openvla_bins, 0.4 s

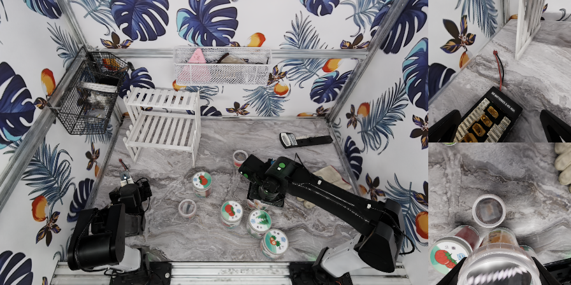R 173 192 781, 7 42 90, 96 22 -18, 70. L -347 180 919, -42 -36 83, 90 -27 34, 94. Camera 892, 0 -62 -78

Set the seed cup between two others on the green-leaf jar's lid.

117 150 112 129 129 130 178 128 128 128 128 128 128 253
